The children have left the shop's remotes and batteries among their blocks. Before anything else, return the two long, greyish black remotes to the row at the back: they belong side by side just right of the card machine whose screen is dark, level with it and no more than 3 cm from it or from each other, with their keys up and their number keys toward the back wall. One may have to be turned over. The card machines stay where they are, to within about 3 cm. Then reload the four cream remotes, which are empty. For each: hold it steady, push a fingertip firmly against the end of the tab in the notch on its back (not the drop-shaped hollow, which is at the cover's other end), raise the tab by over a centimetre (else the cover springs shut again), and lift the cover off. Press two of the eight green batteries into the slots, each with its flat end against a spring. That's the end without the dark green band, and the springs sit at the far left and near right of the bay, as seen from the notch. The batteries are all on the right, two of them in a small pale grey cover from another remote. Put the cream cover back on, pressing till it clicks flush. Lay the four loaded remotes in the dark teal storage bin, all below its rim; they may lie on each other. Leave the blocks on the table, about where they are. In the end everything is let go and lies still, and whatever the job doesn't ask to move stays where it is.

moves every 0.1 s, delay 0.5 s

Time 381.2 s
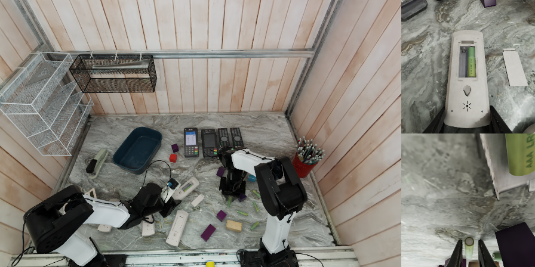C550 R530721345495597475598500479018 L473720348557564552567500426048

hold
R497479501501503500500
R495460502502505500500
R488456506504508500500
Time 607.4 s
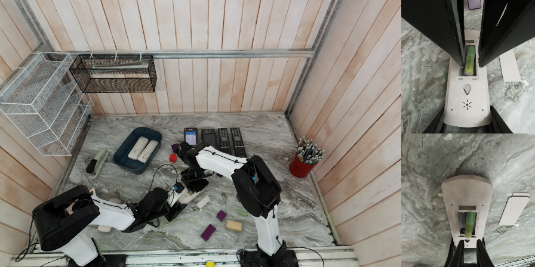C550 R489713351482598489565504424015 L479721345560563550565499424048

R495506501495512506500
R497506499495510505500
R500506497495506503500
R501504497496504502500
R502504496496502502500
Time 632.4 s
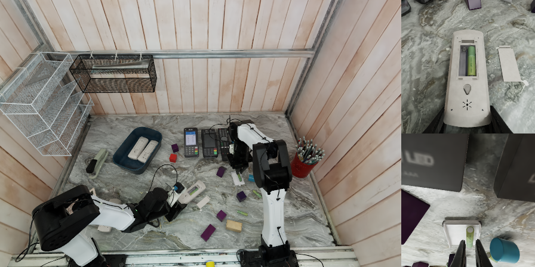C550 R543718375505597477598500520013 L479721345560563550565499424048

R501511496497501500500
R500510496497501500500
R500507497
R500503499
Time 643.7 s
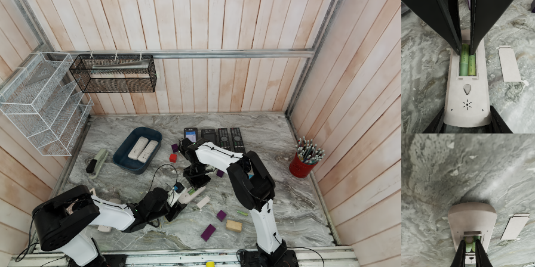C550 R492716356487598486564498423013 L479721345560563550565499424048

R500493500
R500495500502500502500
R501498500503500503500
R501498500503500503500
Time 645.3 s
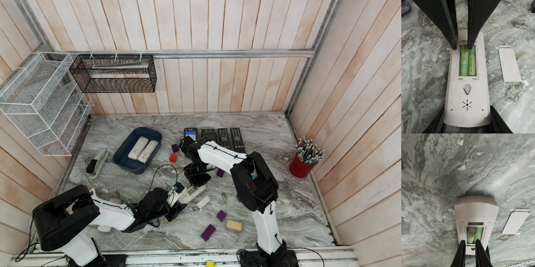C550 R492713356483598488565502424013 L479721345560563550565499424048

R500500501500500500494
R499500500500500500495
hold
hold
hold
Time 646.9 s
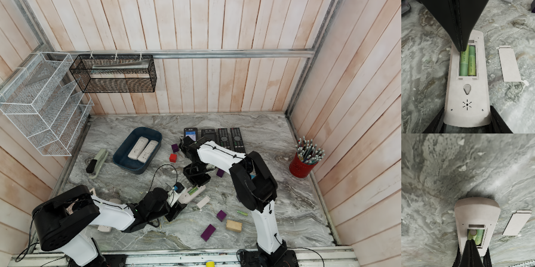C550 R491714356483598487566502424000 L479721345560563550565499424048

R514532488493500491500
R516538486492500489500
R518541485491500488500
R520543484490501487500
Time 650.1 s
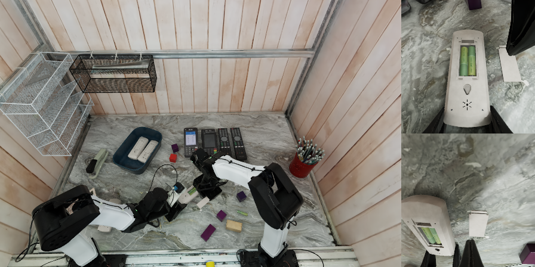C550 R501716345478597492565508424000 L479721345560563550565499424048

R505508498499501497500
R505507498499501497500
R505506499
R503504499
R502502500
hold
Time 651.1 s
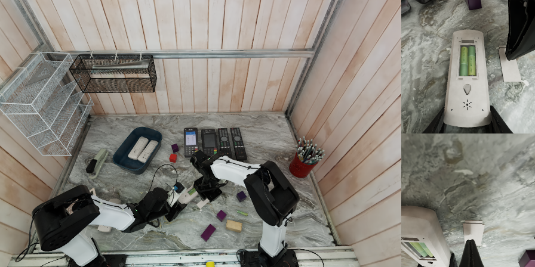C550 R502719344481598490564504424000 L479721345560563550565499424048

R500500500500500500522
hold
hold
hold
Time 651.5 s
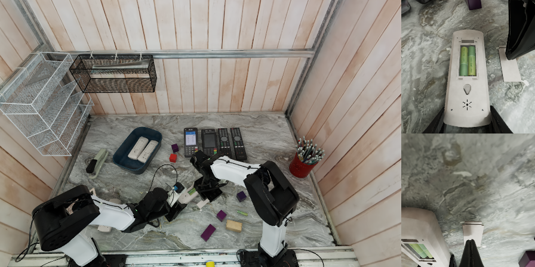C550 R502719344482598490564504423007 L479721345560563550565499424048

R500504499499500500500
R501507498498500499500
R502509497497500498500
R501509497497500498500
R501508497497500499500
R501506498498500499500
R501506498
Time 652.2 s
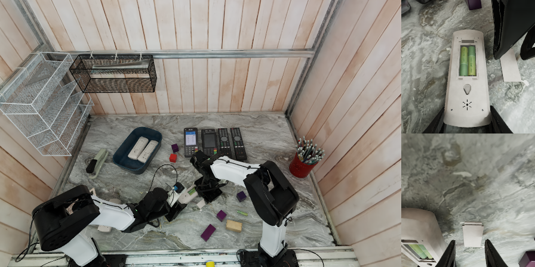C550 R502720344482598490564503423035 L479721345559563550565499424048

R500506497
R501506498
R501506498
R501506498
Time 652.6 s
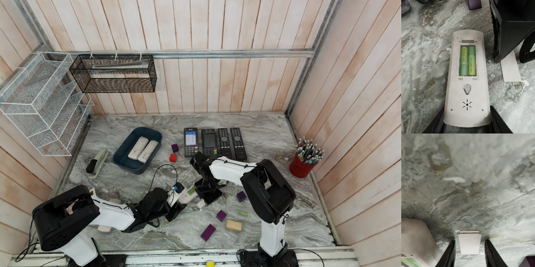C550 R503722343484598487564501423035 L479721345559563550565499424048

R500506498
R501506498
R501506498
R501506498
R501506497
R500506497
R501506498
R501506498
R501506498498499499495
R501506498498499499495
R500506498498499499492
R500506499498499500492
R500506499499499500492
R500506498499499499492
R500506498499499499493
R501506498499499499495
R501506499499500499495
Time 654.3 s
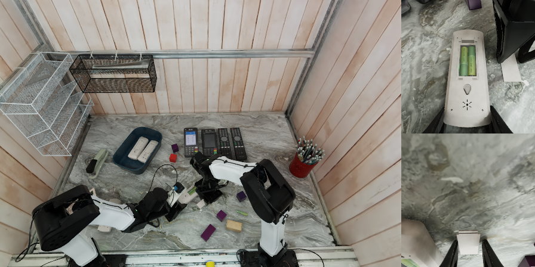C550 R503722343484598487564500423027 L479721345559563550565499424048

R501484499499500499506
R501463499
R499459501
R497460504
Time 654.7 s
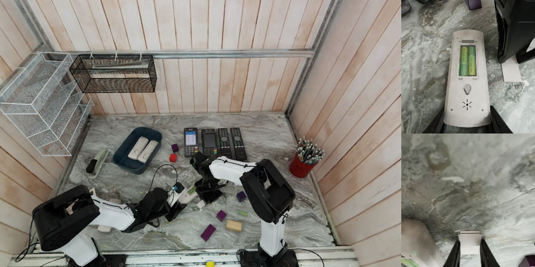C550 R503722343484598486564500423024 L479721345559563550565499424048

R492469509502499502500
R487475514504499503500
R481481520505499504500
R480488520504499503500
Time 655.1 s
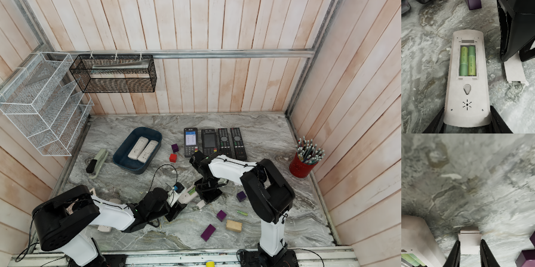C550 R503719343485598485564498423024 L479721345559563550565499424048

R482492517503499502500
R484491514503499502500
R486489512504499503500
R488489510504499503500
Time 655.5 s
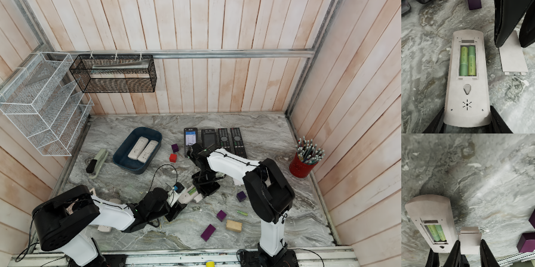C550 R500712347484598487564500423024 L479721345559563550565499424048

R490490508503499502500
R490492508503499502500
R491494506502499501500
R493497503501499500500
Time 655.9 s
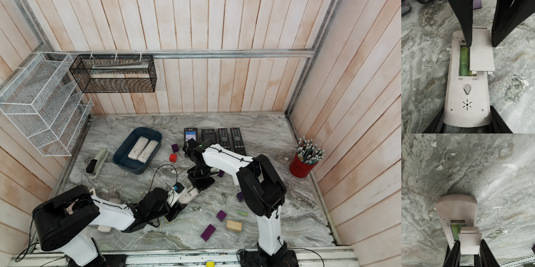C550 R495712353482598489564503423024 L479721345559563550565499424048

R494498502
R495496502501499500500
R495492502
R495491503
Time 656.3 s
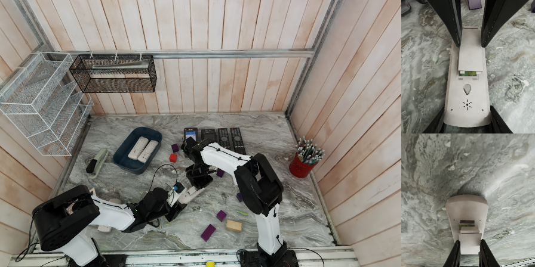C550 R493713355482598489564503423024 L479721345559563550565499424048

R495490502
R495491502
R496491502
R496492501
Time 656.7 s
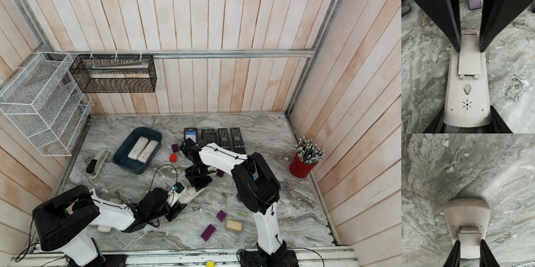C550 R493715355483598488564501423024 L479721345559563550565499424048

R498494500
R500496499
R500496500
R500497500
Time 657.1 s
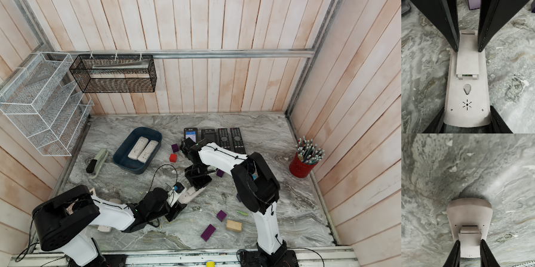C550 R492714355483598489565502424024 L479721345559563550565499424048

R500497501
R499497501
R499497501
R499497501
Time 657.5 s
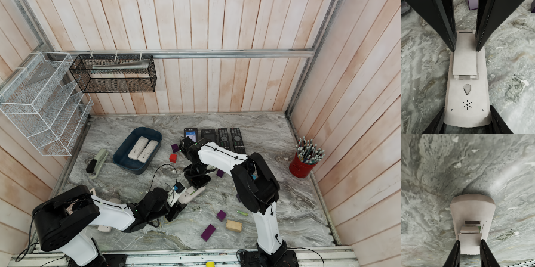C550 R492713355483598489565502424024 L479721345559563550565499424048

R499497501
R499497501
R500497501
R500498501
R500498500
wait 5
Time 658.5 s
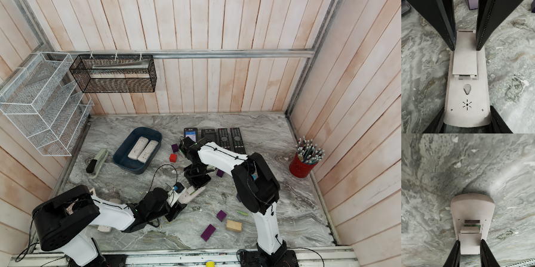C550 R492713355483598489565503424024 L479721345559563550565499424048

R501508498497500499500
R502513496496500499500
R502515495495500498500
R503518494495500497500
R505521493494500497500
R506523492494500496500
R507524492494500496500
R503518495495500497500
R501512498497500499500
R500511498497500499500
R500511498497500499500
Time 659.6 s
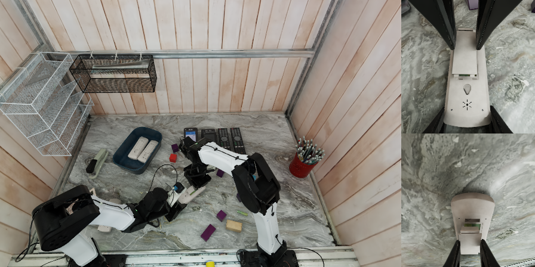C550 R492713355483598489565503424024 L479721345559563550565499424048

R500511498497500499500
R500511498497500499500
R500511498497500499500
R500510498497500499500
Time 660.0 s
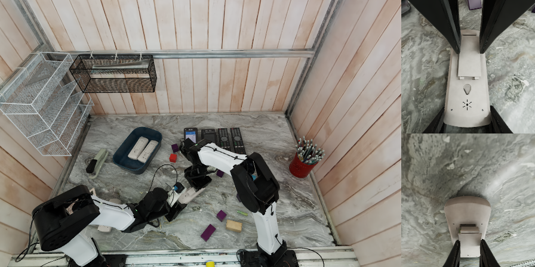C550 R493715354484598488565501424024 L479721345559563550565499424048

R501508498
R502507498
R502504497
R502504497
R502504497
R502504497
R502504498
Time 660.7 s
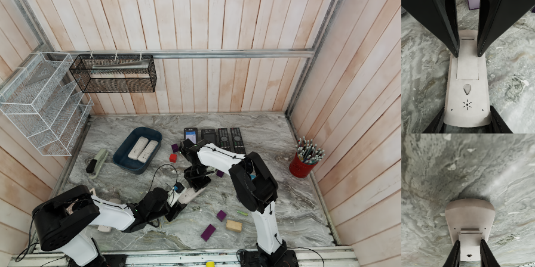C550 R492716355484598487565500424024 L479721345559563550565499424048

R502504498
R502504498
R502504498
R502504498
R502504498
R502504498499500499514
R502504498499500499508
R502504498
R500504501
R501504500
R501504500
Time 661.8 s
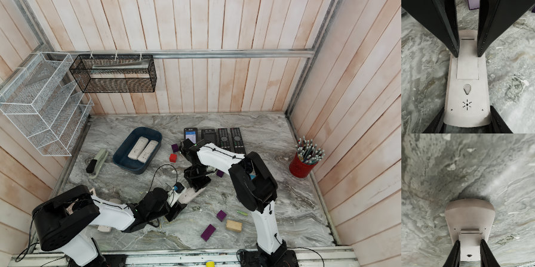C550 R492716354484598486565500424026 L479721345559563550565499424048

R501504500
R500489501501500501500
R499475502
R506475498
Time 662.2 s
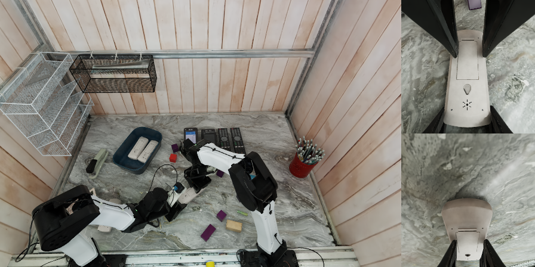C550 R492716354484598485565499424032 L479721345559563550565499424048

R513475495
R512490496502500502500
R507499498504499503500
R503502502504499503500
R502506502503498502500
R505511499501498499500
R508516497500498497500
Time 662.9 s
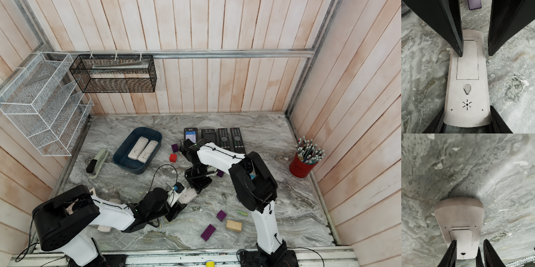C550 R494716352487598482565495424032 L479721345559563550565499424048

R509517497500499496500
R510518497499499495500
R507503500501499496500
R505488502502499498500
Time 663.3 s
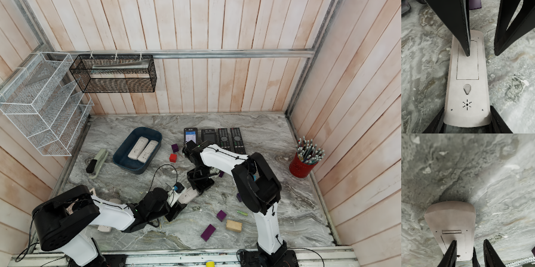C550 R495716351484597483564497423032 L479721345559563550565499424048

R504478503503499499500
R505473507503499499500
R505468510504499500500
R513467522505498501500
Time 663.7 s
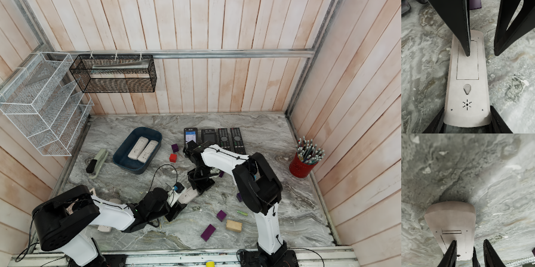C550 R495716351483597483564498423032 L479721345559563550565499424048

R523469529505498501500
R522474526504498501500
R524477526504497500500
R525477526503496500500
R526475530503495500500
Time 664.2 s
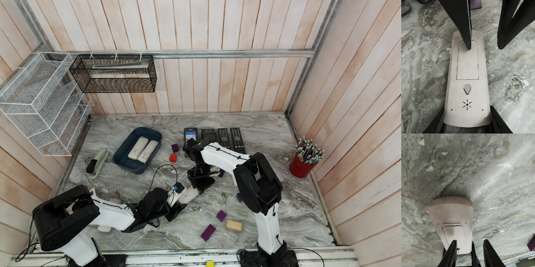C550 R496713352484597482564497424032 L479721345559563550565499424048

R529473533504495501500
R532473532504495500500
R531474529503494500500
R531474529503494499500
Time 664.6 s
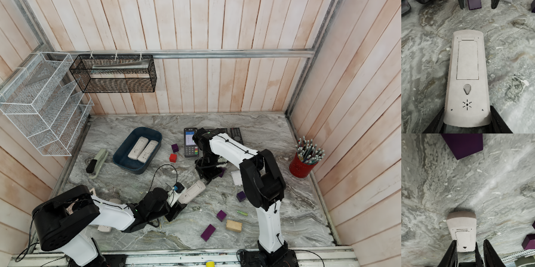C550 R503709361484597484563497422032 L479721345559563550565499424048

R531474529503494499500
R531474527502495499500
R526477520502495499500
R521481513502495499500
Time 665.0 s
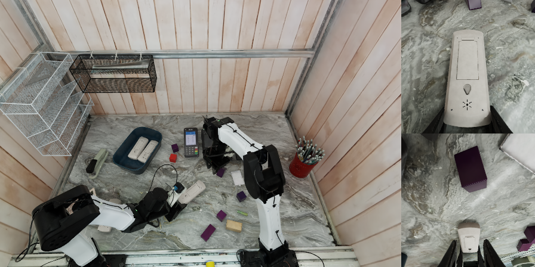C550 R512705372483597484563499422032 L479721345559563550565499424048

R514487504502495499500
R509490502502496499500
R505499502503496500500
R504507502503497500500
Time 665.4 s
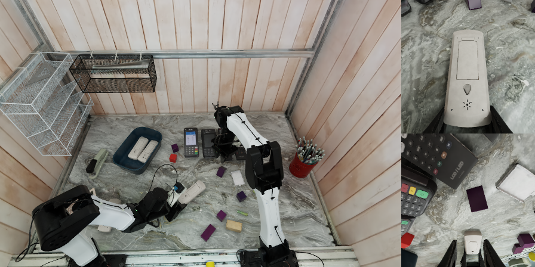C550 R521701383483597485564499423032 L479721345559563550565499424048

R502507503504497500500
R501499505505498500500 L500494500
R500491509507498500500 L500489500
R501488508506498500500 L500484501
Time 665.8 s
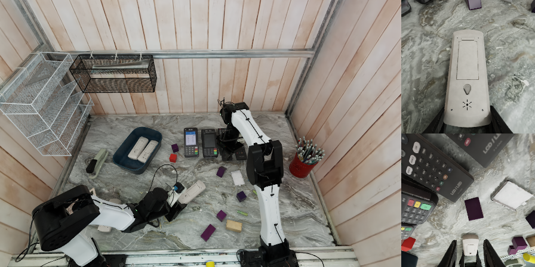C550 R525701385484597483565498424032 L479721345559563550565499424048

R502488506506498500500 L502482502
R502488506505498500500 L504480504502500498500
R501488505505498500500 L507477505503500496500
R501488504505499500500 L508475506504500495500
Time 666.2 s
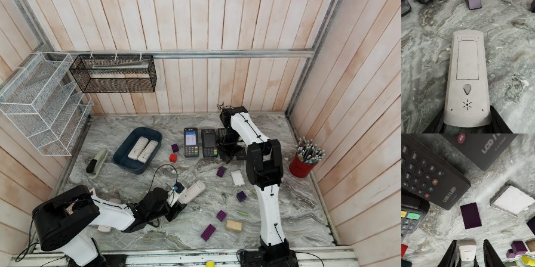C550 R526706384484597481566496425032 L479721344559563550565499424048

R500488504505499500500 L509472507505500494500
R500488504504500501500 L511472509505500494500
R500488503504500501500 L512473510506500493500
R500489503503500501500 L514473511506500492500
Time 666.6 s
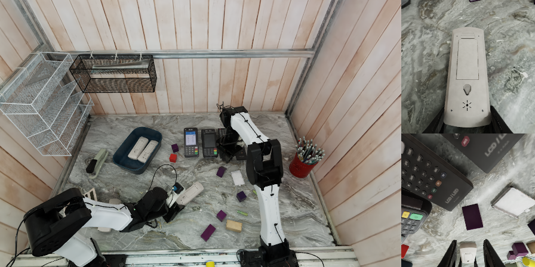C550 R526706385484597482566497425032 L477720343556567548565500424048

R499492501 L514473511507500492500
R499497501 L514474511507500492500
L514474512507500492500
R501502499 L514474512507500491500
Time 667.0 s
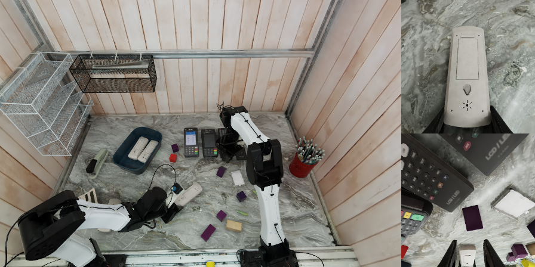C550 R526706385485597483567497426032 L476720342555569547565500424048

R500502499 L514475512507500491500
R500502498 L513477510506500492500
R500502498 L510483508505500494500
R500502499 L507489505504500496500
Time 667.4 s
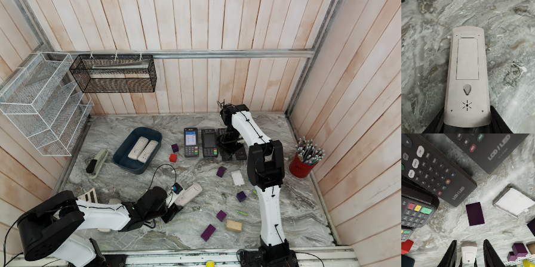C550 R526703386484598486567500426032 L476720342554570546565500424048

R500502499 L503495503502500497500
R500502499 L501498501
hold
L499502498
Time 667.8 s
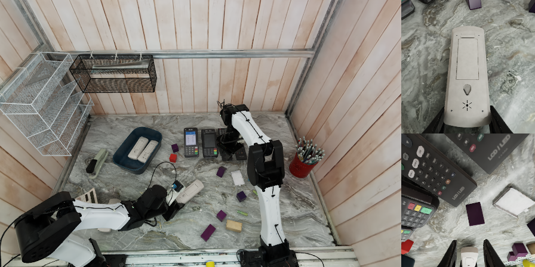C550 R526703386484598486567500426032 L478716343557566549565499424048

L498503499
L498503499
L498503498
L499503498
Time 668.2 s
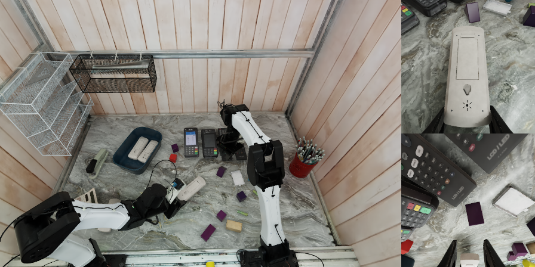C550 R526703386484598486567500426032 L479713345560562551565499424048

L498503498
L498503499
L498503499
L499502499
L499502499
L499502499
L494481504499497502500
L489459510498493502500
L479450522497490502500
L468452534496486502500
L458480534493487506500
L457503525490490509500
L462510520490494508500
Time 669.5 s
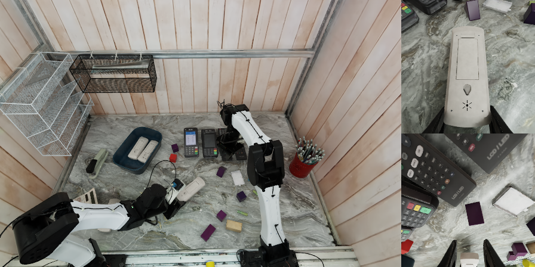C550 R526703386484598486567500426032 L478712344559563550565499424048

L476506513493498505500
L479500518496498503500
L479499522496498503500
L472498528496496503500
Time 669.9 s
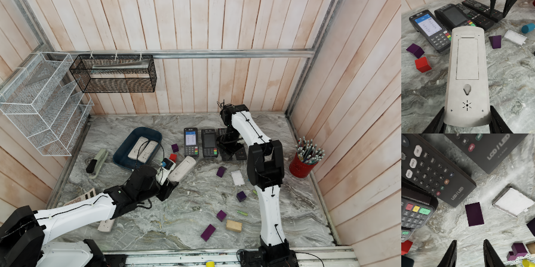C550 R526704386485598486567500426032 L470695357552561560576498436048

L479499522497498503500
L480499520496499502500
L479500522496499502500
L473499528495497502500
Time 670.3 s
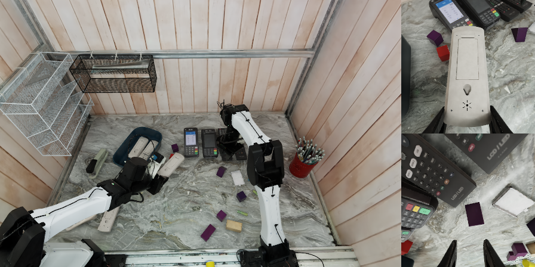C550 R526704386485598486567500426032 L459697363544567560581498442048

L479499522497498502500
L480500521496498502500
L479500521496498502500
L472500528495496502500
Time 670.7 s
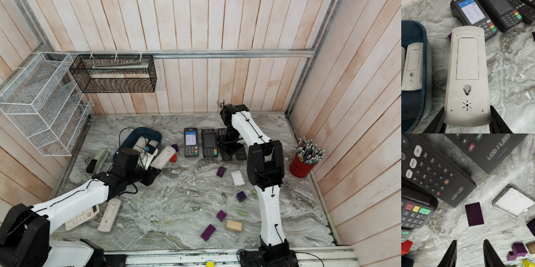C550 R526704386485598486567500426032 L451696371539569561585498447048

L478500522496497502500
L479500521496498501500
L478501522495498501500
L472501528495497501500
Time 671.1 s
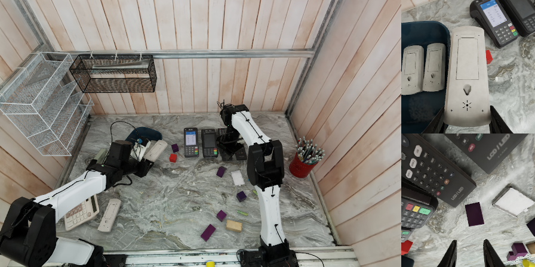C550 R526704386485598486567500426032 L442695379534570562588499453048

L477501522496497501500
L478502520495498501500
L478503521495498501500
L474502526495496501500
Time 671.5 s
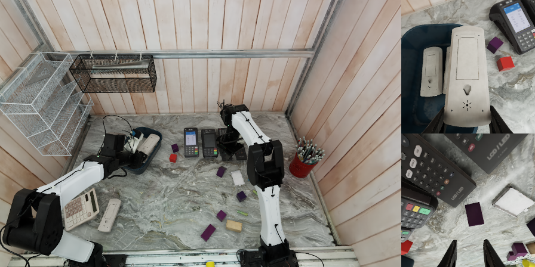C550 R526704386485598486567500426032 L434694387529572563591499459048

L478506520495497501500
L486510511495498501500
L494519504496500501500
L496526502496501500500
